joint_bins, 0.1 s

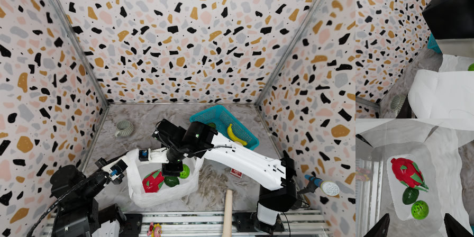R joints 65 110 119 -75 -7 -29, 169 101 251, 6 40 -91, 99 8 9, 74. L joints 24 19 39 -38 56 52, 184 235 302, 82 -54 -17, -53 -62 -58, 7. Camera -54 60 794, 64 -2 -77, -1 -100 1

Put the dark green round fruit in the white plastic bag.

126 126 131 130 129 129 183 128 128 128 128 128 128 0
